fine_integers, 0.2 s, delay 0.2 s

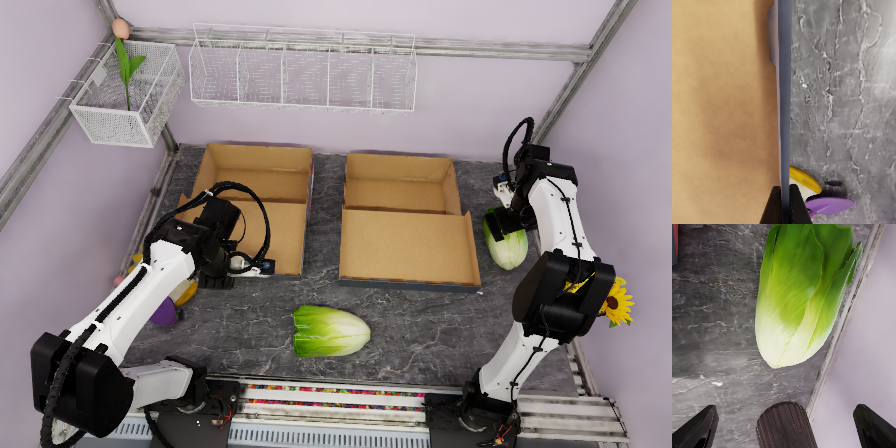R 385 -418 160, 12 -26 -96, 25 -93 28, 91. L 239 251 142, 23 1 -97, -97 -1 -23, 5. Camera -118 4 908, 55 1 -83, 5 -100 2
38514,-41786,15978,28369,3830,1262,9119,23929,25077,14164,-21070,20743,-2347,455

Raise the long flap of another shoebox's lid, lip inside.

40374,-43505,14599,28113,1849,1407,9126,21165,25282,14032,-21632,21293,-1427,0
